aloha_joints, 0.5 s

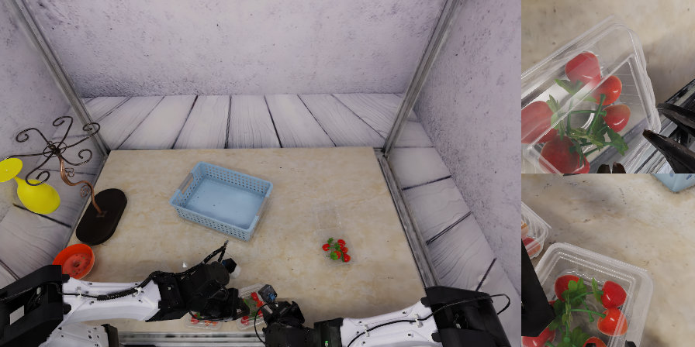R joints 88 60 10 1 37 33, 112 -78 55, 64 51 -57, 63 -78 1, 14. L joints -65 82 32 1 15 -66, 107 -20 54, 4 -68 -73, -11 -73 67, 0. Camera -131 -67 874, 66 0 -75, 0 -100 -1
[-1.127, 1.426, 0.553, 0.015, 0.259, -1.144, 0.00, 1.537, 1.041, 0.179, 0.021, 0.646, 0.583, 0.16]

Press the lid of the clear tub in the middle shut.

[-1.085, 1.174, 0.659, -0.386, 0.268, -1.101, 0.00, 1.618, 0.818, 0.322, -0.400, 0.676, 0.662, 0.16]
